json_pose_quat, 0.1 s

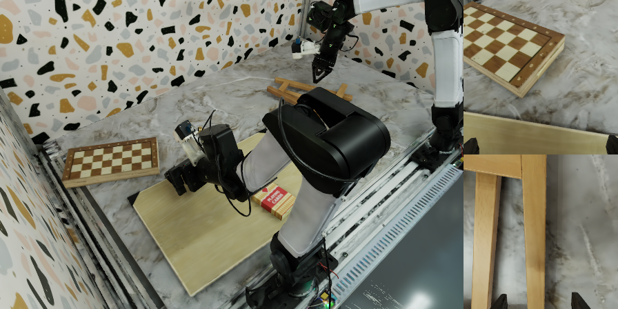R 419 -257 69, 17 9 -98, 51 -86 1, 49. L 360 322 67, 87 12 -48, 12 -99 -2, 95. Camera -136 583 637, 55 -46 -70, -64 -77 0
{"right": {"position": [0.419, -0.257, 0.069], "rotation": [0.020, -0.959, -0.266, -0.095], "gripper": 0.049}, "left": {"position": [0.360, 0.322, 0.067], "rotation": [0.041, -0.858, -0.046, -0.510], "gripper": 0.095}}

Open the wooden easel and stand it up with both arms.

{"right": {"position": [0.424, -0.252, 0.029], "rotation": [0.020, -0.960, -0.263, -0.095], "gripper": 0.048}}
